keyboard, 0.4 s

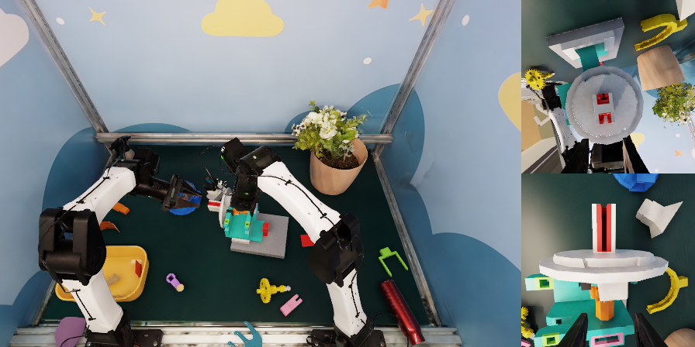R -55 699 461, -21 96 20, 15 -17 97, 45. L -196 715 477, 88 48 0, 15 -27 95, 32. Camera 898, 0 77 63, 100 0 0

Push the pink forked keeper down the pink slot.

R> r2 x1 L> a1 f1
